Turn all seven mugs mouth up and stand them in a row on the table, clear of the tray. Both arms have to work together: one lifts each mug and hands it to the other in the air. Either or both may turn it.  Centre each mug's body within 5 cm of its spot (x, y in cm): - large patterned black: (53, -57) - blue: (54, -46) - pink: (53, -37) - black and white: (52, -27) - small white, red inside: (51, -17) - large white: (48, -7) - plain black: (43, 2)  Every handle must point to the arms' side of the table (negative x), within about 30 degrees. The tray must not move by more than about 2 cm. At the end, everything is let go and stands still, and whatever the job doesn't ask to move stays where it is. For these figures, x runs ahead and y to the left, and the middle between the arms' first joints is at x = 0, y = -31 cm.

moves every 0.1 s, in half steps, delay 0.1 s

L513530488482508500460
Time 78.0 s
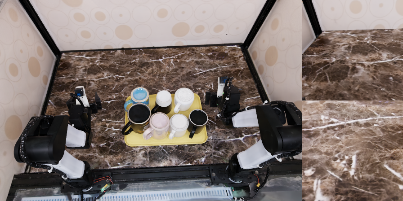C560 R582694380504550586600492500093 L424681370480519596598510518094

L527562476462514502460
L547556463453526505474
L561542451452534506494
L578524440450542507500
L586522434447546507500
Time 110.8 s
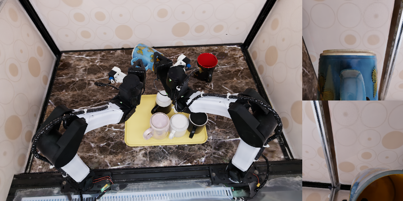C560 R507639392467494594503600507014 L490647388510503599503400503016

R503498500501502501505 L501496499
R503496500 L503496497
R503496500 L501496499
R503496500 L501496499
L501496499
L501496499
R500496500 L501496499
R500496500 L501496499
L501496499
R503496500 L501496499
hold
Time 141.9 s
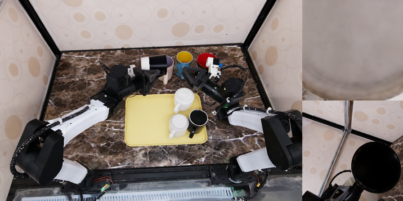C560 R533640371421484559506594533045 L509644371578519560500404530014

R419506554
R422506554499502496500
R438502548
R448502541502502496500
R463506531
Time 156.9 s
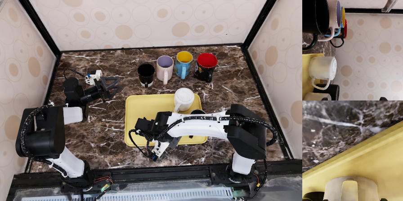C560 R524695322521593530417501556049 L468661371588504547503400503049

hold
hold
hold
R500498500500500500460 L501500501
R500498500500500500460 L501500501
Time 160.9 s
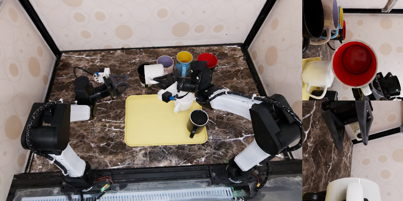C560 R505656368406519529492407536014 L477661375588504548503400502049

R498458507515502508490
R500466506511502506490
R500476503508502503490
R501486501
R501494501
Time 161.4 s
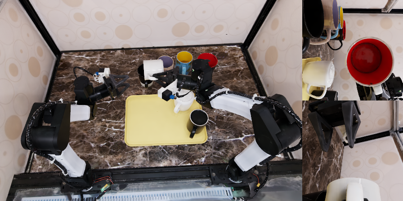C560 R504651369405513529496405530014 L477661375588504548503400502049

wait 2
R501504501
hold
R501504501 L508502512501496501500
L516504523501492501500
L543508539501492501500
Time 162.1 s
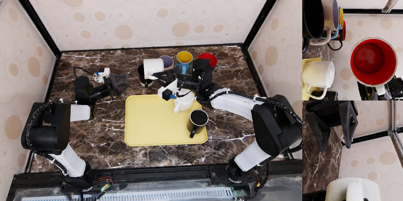C560 R504650369405512530497404529014 L477662375587504549503400502049

L567510544499496501500
L580510547
L577506544501498501500
L562506539
L551506532499496501500
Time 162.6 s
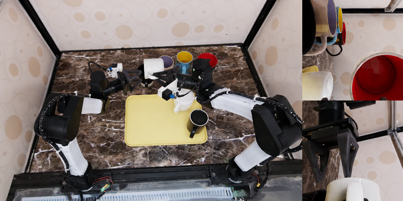C560 R504650369406512530497404529014 L492663383588504547504400501049

L534504523
L525504518
L512506511
L505506506
L503506503
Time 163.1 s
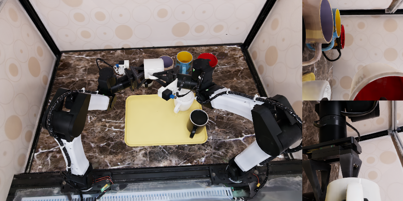C560 R504650369406513530497404529014 L498663387587504548504400500049

L503506500
L503504500
L503504500
L503504500
hold
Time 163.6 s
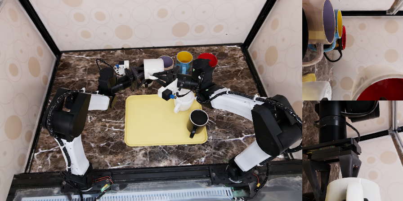C560 R504650369406513530496405530014 L498664387587505549505400501049

hold
hold
L500500500500502500460
L500500500500502500460
L501500499500502500478
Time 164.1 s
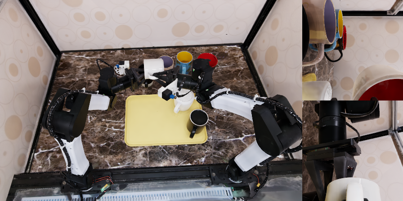C560 R504650369406513530496404529014 L498664387587505549505400502021

hold
hold
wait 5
R501522499492500497536 L500480500507502496490
R503542497483500493536 L500462500514502495490
R500546492482496492528 L501462499514502495493
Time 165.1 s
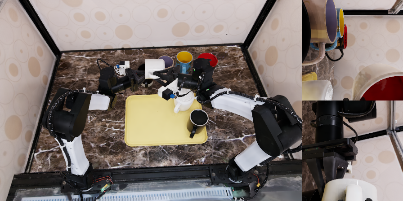C560 R505649370406512531497404527035 L498665387587506548505400503008

R498554489478494490500 L503452494517504495493
R517554480475494490500 L484478501511506503493
R535556473471494491500 L466506504505506512493
R585554472461510492500 L437506519509504527493
R627554477451528496500 L405498538514500539493
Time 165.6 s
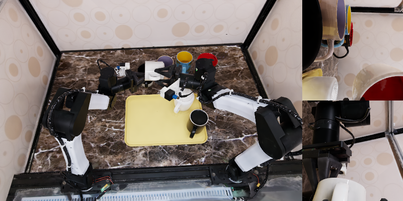C560 R508648368405512530497404528049 L497668387588511546509401506008

R631552481436548501500 L399480543517500549493
R614562480423560507500 L406460536523504555493
R581582486412570512500 L421448520524512562493
R568598495404578514500 L424450515522516569493
R555604501403582518500 L423456516519516577493
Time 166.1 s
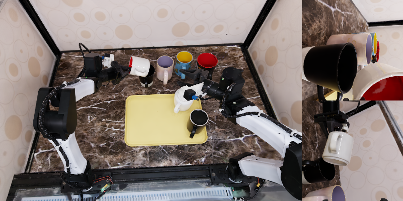C560 R530643363417512555516411543049 L477670399579536549540408504008

R548608502404584519500 L418462517516516583493
R547612501405588521500 L414478521511516584493
R547614498407590519500 L415502523503514584493
R544606495413592520500 L427526518496514582493
R546588494420594521500 L434530511493514579493
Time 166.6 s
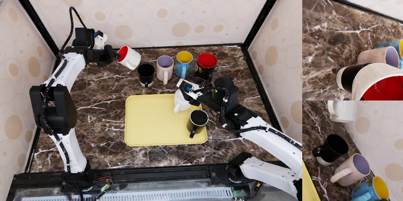C560 R533649360443529577551439561049 L463660409558564551578438489008

R543574491428596522500 L444526510495512575493
R540580488430596520500 L451516512496512571493
R539588481431596519500 L471514513500512565493
R539590475434596516500 L482516513501512561493
R538586468437598514500 L497526511503510554493
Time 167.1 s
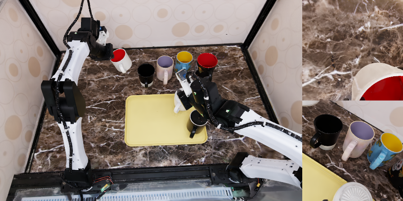C560 R533652358472550582586474545049 L454666415528584546596477485008

R537582464441598513500 L505530514505508547493
R536578459443598511500 L512536511505506536493
R538578455444598507500 L518538505507504526493
R535574455446598503500 L516538499508502515493
R531570453450594499500 L512540495505500509493
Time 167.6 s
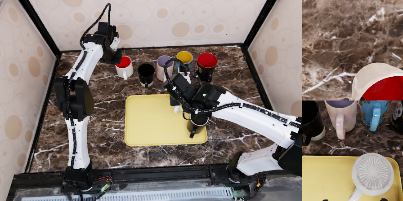C560 R529657356499571570600501500049 L458678415510590542598499478008

R529566452455586495500 L509520498508500503493
R527562449455578492500 L507502505513498502493
R528558453461564490500 L506500503510498502493
R526554457464554487500 L504504499507498502493
R532550461470540481500 L500506494503498503493
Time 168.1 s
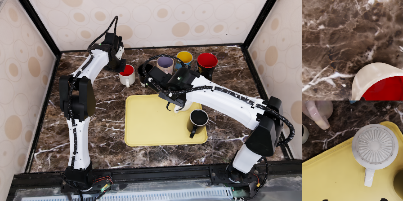C560 R525660355515584552590511457049 L460689413508591540597501476008

R530544468473530479500 L498512489497498506493
R535542471477520475500 L495510483494498505493
R538540474479512473500 L495510483494498505493
R541540474480508472500 L495510483494498505493
R539540475482506471500 L495510483494498505493
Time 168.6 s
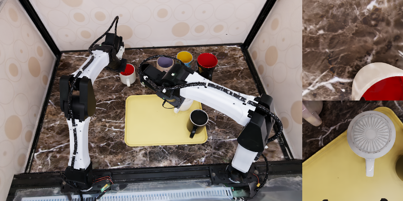C560 R524661353517588545583512446049 L461689414509591542597502476008

R538538476482506471500 L495510483494498505493
R538538476482506471500 L495510483494498505493
R536534481484506474500 L495510483494498505493
R532520482488504478500 L495510483493498504493
R528506483492502485500 L494510484494498503493
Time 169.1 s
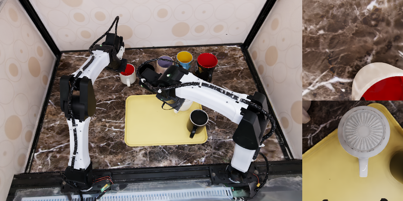C560 R525666352523589540582504443049 L461689414508590542597502477008

R522500488495500488500 L494510484494500503493
R516500494498500491500 L495510486494500503493
R510500496 L495510486493500504493
R506500500 L495510488493500504493
L495508488494500503493
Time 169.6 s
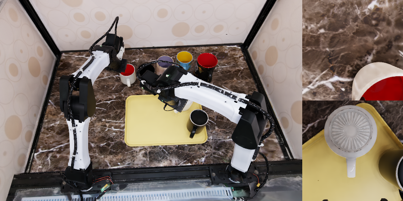C560 R528666350528589537582498443049 L461689414508590542597502478008

L496508490
L496508490
L498508491
L496506493
L497506494
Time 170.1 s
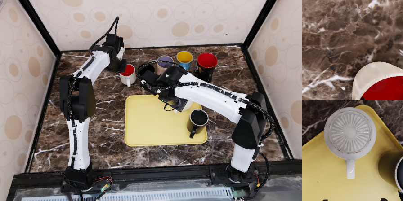C560 R529666351529588537582498443049 L461689413507591542597503478008

L497506494
L497506494
L497506494
R487514512504498507500 L499506496
R475528523508496512500 L499506496
R483560526507496510500 L499506496
R492582526505496509500 L499506499
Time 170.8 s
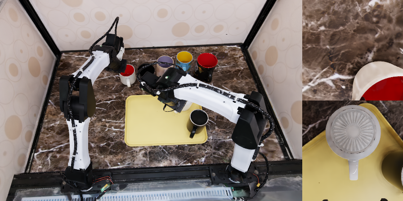C560 R528669351527588538582500443049 L461689413507591541597503478008

R505594523504496504500 L499506499
R503590521503496506500 L499504499
R498572521503496506500 L499504499
R496562520501498504500 L499504499
R495546515 L499506499
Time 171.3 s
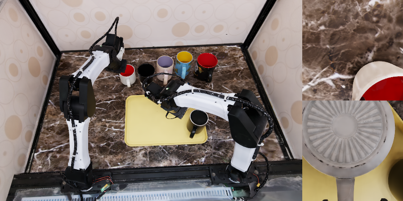C560 R531687353529588537582497443049 L461689413507591541597503478008

R497538508500498500500 L499506499
R497522506 L499506499
R496512504 L499506499
R497506503 L499506499
R497506503 L499506499
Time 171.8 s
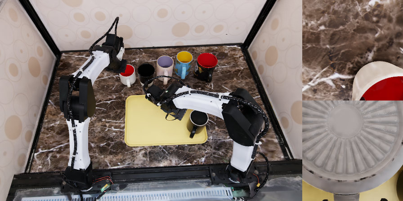C560 R531692354528588538582498443049 L461689413507591541597503478008

R499506501 L499504499
R499506501 L499506499
R500504500 L499506499
L499506499
L499506499
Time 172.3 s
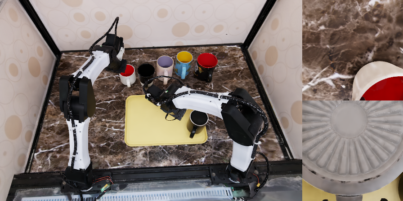C560 R531693354528588538582498443049 L461689413507591541597503478008

L499506499
R501502501500500500460 L506472516510502496539
R500502500500500500460 L515438535523502493539
R500500500500500500468 L514440533522502494527
R503500500500500500486 L518434543527500491500
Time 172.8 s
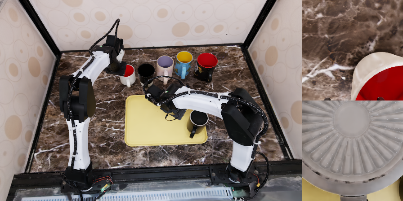C560 R531693354528588538583498444014 L460691410505593536597503477044

R503500500500500500486 L515422532522500491500
R501500499500500500486 L512410519517500492500
R507474499499498499490 L519360518522500486500
R513450496499498496490 L527316524528500477500
R484406509503496516490 L541276528539496457500
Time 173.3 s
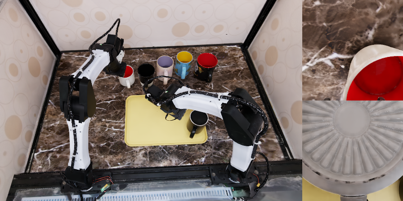C560 R531693354528588538583497444014 L459688406504595530597504477045

R455364519508494539490 L554258527544492439500
R423334534518490570490 L558290507535488420500
R410316541525488596490 L560324497527486408500
R410326541527486608490 L552368486518484400500
R402340543530482613490 L552394483514486396500
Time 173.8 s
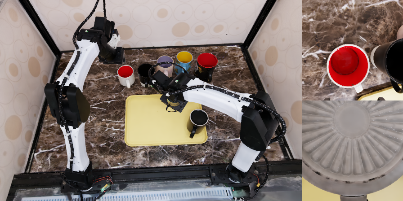C560 R525676357504592539582519446014 L465661401528589537596476483045

R399356540530478613490 L557402489515486392500
R395360539531472618490 L561394496520488391500
R396348540536470621490 L560388497521488389500
R399326543545470627490 L557382494523490391500
R406318539547470624490 L549390485519492396500
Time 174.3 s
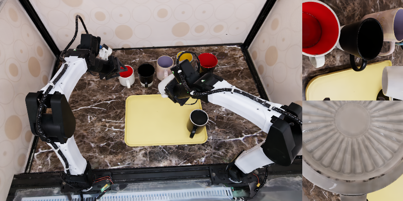C560 R518667361455579541561561449014 L470664387564569533571430508045

R415314534549470623490 L541396477518496403500
R426324529548472610490 L531402477517500414500
R438332521547472600490 L525404480519502426500
R445340517547474585490 L519406491521504440500
R450354516544476573490 L515410492525506450500
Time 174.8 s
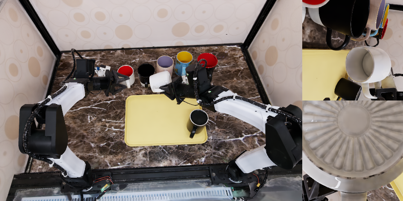C560 R511664366424548543527584453014 L475668376584541536532410529045

R456370510541478557490 L510410502527508462500
R464380505537480547490 L506416503528508472500
R472380501539484540490 L507412510532510479500
R476378500539486535490 L505414512533510483500
R476382500539486532490 L504416513536510486500
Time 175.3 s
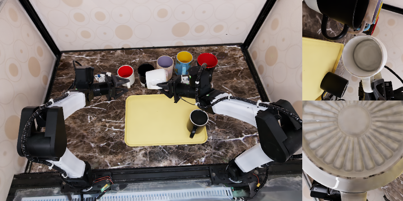C560 R509662368416534542513588454014 L476668373588531536518408535045

R477384499540486529490 L504418513536510486500
R477386499538486527490 L502420511535510488500
R480390499537486526490 L502422511535510488500
R482394500536488524490 L502428511534508490500
R484400503534492523490 L504440513530506494500
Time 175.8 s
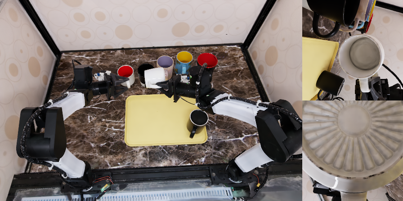C560 R507660367413530540511589457014 L476665373589527536515406532045

R487408506532494520490 L504454513524504497500
R492416510529498517490 L502468514520502498500
R494428508525500515490 L501478513516500499500
R498448507519502509490 L500488508510500499500
R500472506511502506490 L500494506
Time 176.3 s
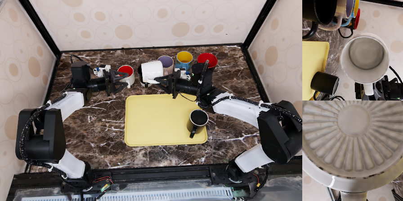C560 R506650368410519539505594467014 L476658374591520536513403521045

R500494503 L498500504
R500506503 L500502503
R501510501 L499506501
R501512501 L499506501
R501512501 L499506501
R501512501 L499506501
R501512501 L500506500
R501510501 L500506500
R501510501 L500506500
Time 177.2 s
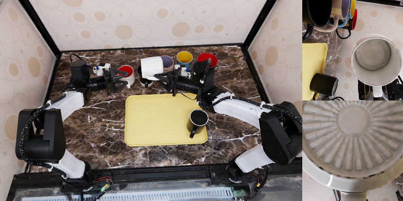C560 R506646368410514540502596471014 L476657375591519536513403519045

R501510501 L500506500
R500510500 L500506500
R500510500 L500506500
R500510500 L508504512500496503500
R500510500 L517504525503492503500
R499510499 L543512536503492503500
R500510500 L569518543503494503500
R500510500 L583520541501498501500
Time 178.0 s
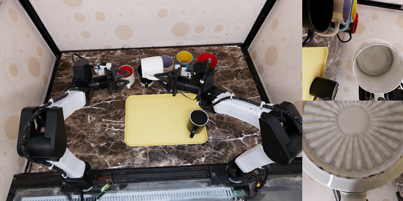C560 R506646368410514541502596471014 L479659377590520538514403520045

R500508500 L583516541
R499508499 L566508537506496500500
R500508500 L556502533506496500500
R500508500 L540498526506496500500
R500508500 L530498521506496500500
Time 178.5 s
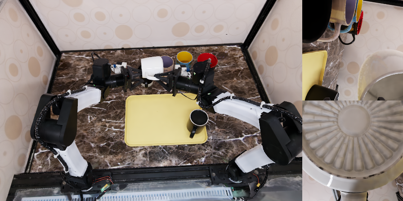C560 R506647368410515541502596471014 L494664382591522535515404522045

R500508500 L518498514506498500500
R500506500 L509498510
R500504500 L507496507
L507494507
L507494507
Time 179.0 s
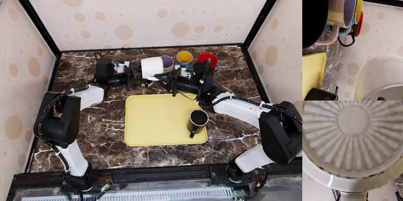C560 R506647368410515541503595470014 L496664384591522535515404521045

L507494507
L505496506
L506498503
hold
hold
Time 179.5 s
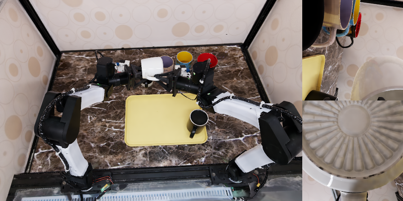C560 R506647368410515541503595470014 L497663385591522536515403519045

L500500500500500500464
L500500500500500500464
L500500500500500500480
hold
hold
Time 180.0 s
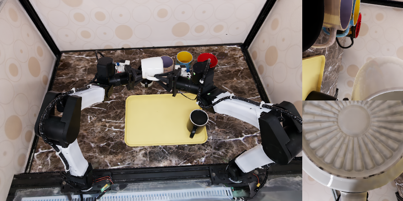C560 R506647368410515541503595470014 L497664385590522537515403519008

hold
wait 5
R503524497493500495536 L500480500507500496492
R503548494483500491536 L501462501513502494492
R503550492481498491528 L503464497514506495493
R501554489479496489500 L506466492514508495493
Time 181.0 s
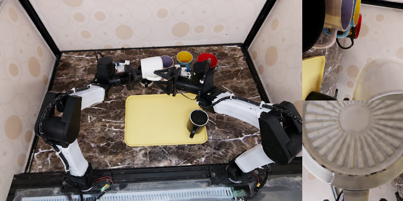C560 R506647368410515541503596472048 L497664385590522537515403520007

R520562474475494487500 L485492495510508505493
R540572461471494483500 L463516498506508513493
R592584444468502470500 L423522505507506529493
R632576429468510462500 L389516511511502542493
R639566409473516446500 L371502509516504556493
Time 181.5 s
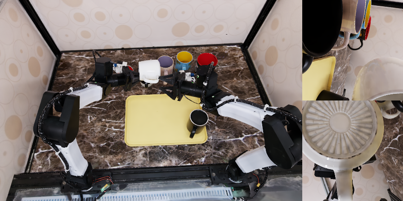C560 R514653365412523541509593466048 L491668386588531537524405521007

R624574396472518431500 L370490496518506567493
R601588388469518412500 L375480484519512577493
R594602386465518399500 L372474475517514584493
R586594390467518392500 L371470474512518588493
R590578394472518388500 L367472475510518591493
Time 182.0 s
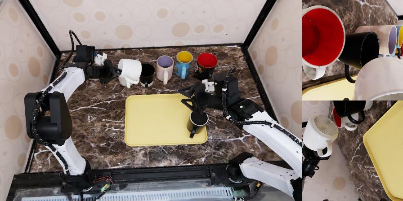C560 R531655349430553549538585462048 L465668392566562542563424513007

R593572397476518387500 L374476479505518589493
R600566399477518386500 L379492485498516588493
R597562407480518389500 L391510490492514583493
R595558414484518390500 L398520498489512580493
R590550424488516397500 L409526501488510573493
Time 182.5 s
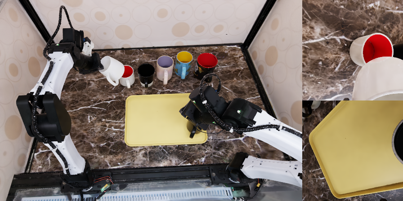C560 R534662331469584544577550461048 L443663394528585544595467502007

R584538432495516405500 L420522507491508568493
R579528447499516418500 L440524514494506559493
R573518456501514429500 L459528521497506551493
R568508471503512444500 L485540522498506540493
R562500479504510453500 L502548526500504527493
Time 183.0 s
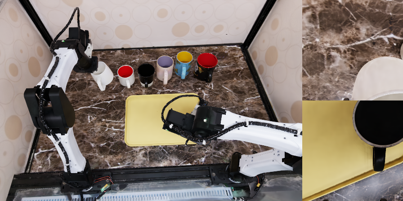C560 R536670320504591541591514461048 L432671397497593537600504498007

R560496489505510463500 L506550522502502517493
R558494493503510468500 L508554515501500510493
R558492496503508470500 L505554506498498507493
R555492496503508470500 L504550504
R555492496501506472500 L502548496496498504493
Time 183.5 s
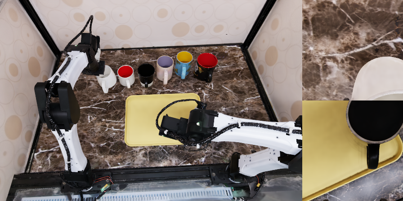C560 R536670318509590542591509460048 L434680401490592537599513495007

R555492496501506472500 L499548490493498504493
R551494494500506473500 L495542488491498502493
R547496492500504476500 L494536487490496504493
R541498492498502480500 L495524488491496502493
R534498493498500483500 L495514488494496503493
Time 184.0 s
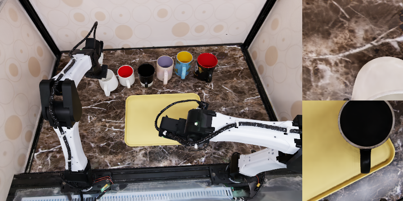C560 R539670319516589543590505458048 L435688401490593534599513494007

R529498493496500487500 L495506488
R519500494496500490500 L495502488
R512500495497500494500 L495502488
R506500497 L495502488
L495502488
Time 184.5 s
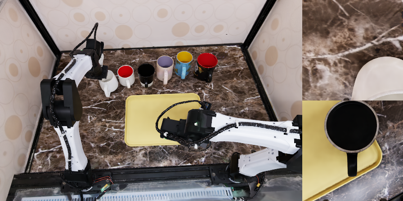C560 R543669318522588542590498457048 L435689401489594533599514494007

L495502488
L496502490
L496502490
L496502490
L496502490
